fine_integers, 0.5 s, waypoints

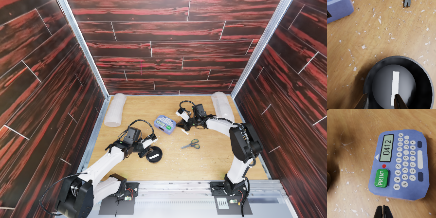R 363 -40 103, 18 78 -60, 87 -41 -28, 0. L 205 143 85, 26 -56 -78, -88 -47 4, 27. Camera -127 58 876, 63 0 -77, -1 -100 -1
36256,-4025,10288,-20490,-11045,-7744,0,20480,14266,8526,22869,-13586,7613,2739

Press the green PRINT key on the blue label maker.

37193,1295,8056,-17462,-15961,-8580,0,27959,12271,7812,24454,-11098,9116,2848
